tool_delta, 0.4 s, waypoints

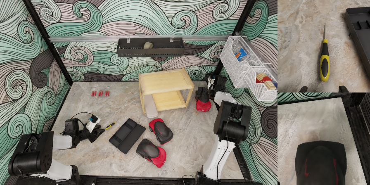R 422 748 640, 12 71 69, 98 1 -18, 95. L -260 816 428, 62 54 57, 69 -4 -72, 36. Camera 859, -3 75 66, 100 4 0

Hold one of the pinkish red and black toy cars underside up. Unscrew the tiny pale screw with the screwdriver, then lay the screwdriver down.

R501497503500498500500 L514502499498507504499
